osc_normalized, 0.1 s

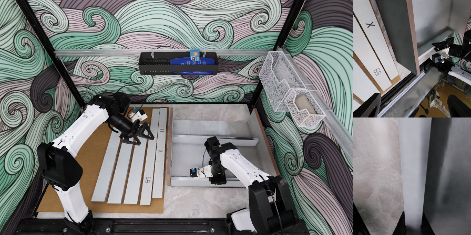R 193 -240 67, -4 0 -100, 100 -2 -4, 15. L 302 70 237, -19 -67 -72, -17 -70 69, 92. Camera -127 -75 895, 65 1 -76, 0 -100 -1

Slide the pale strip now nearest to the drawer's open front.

[-0.009, 0.001, -0.009, 0.000, 0.000, 0.000, 1.00, 0.002, 0.004, -0.002, 0.004, 0.002, 0.006, -0.98]
